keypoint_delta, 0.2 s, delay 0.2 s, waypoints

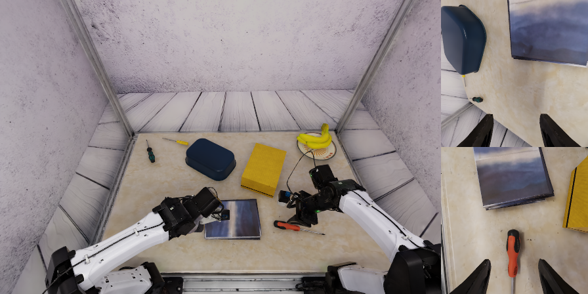R 242 765 347, -50 86 9, 18 0 98, 55. L -99 717 341, -2 82 57, -2 57 -82, 49. Camera 880, -1 75 66, 100 2 0

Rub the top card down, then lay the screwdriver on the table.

R500500498500499496501499505 L499499500501504496502499503
